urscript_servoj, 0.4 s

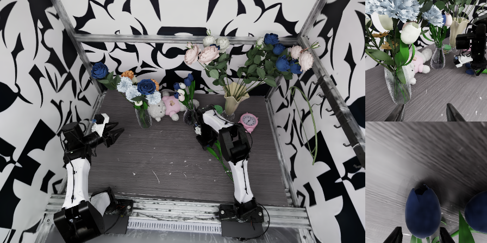R joints 25 129 100 -77 3 -9, 333 -158 30, -22 -16 -96, 56 -83 1, 37. L joints 25 54 41 -14 64 25, 288 268 271, 71 -67 -21, -68 -73 2, 42. Camera -164 -40 997, 56 3 -83, 5 -100 0
servoj([0.4411, 2.2515, 1.7462, -1.3370, 0.0466, -0.1637]) # right
rq_move(153) # right
servoj([0.4392, 0.9457, 0.7166, -0.2383, 1.1243, 0.4343]) # left
rq_move(140) # left

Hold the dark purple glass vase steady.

servoj([0.3999, 2.0632, 1.7211, -1.2308, -0.0510, -0.1727]) # right
rq_move(151) # right
servoj([-0.3769, 1.0775, 0.9826, -0.4656, 0.2285, 0.4430]) # left
rq_move(141) # left
